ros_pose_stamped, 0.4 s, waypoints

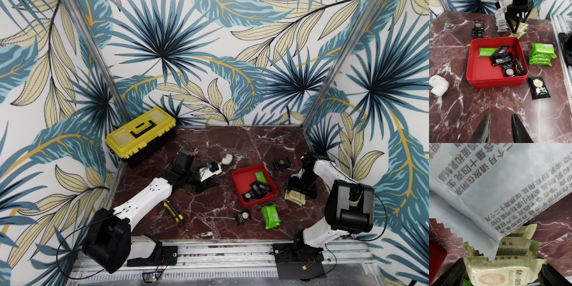R 237 -359 52, -11 3 -99, -41 -91 2, 77. L 251 42 173, 12 -83 -55, -99 -16 2, 22. Camera -109 70 895, 62 -3 -78, -2 -100 2
right_pose: {position: {x: 0.2374, y: -0.3589, z: 0.0517}, orientation: {x: -0.976, y: 0.208, z: 0.058, w: 0.001}}
right_gripper: {position: 0.0768}
left_pose: {position: {x: 0.2510, y: 0.0423, z: 0.1729}, orientation: {x: 0.673, y: -0.566, z: 0.357, w: 0.316}}
left_gripper: {position: 0.0221}

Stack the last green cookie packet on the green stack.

right_pose: {position: {x: 0.2420, y: -0.3562, z: 0.0778}, orientation: {x: -0.980, y: 0.192, z: 0.042, w: -0.004}}
right_gripper: {position: 0.0775}
left_pose: {position: {x: 0.2511, y: 0.0423, z: 0.1728}, orientation: {x: 0.672, y: -0.566, z: 0.357, w: 0.316}}
left_gripper: {position: 0.0223}
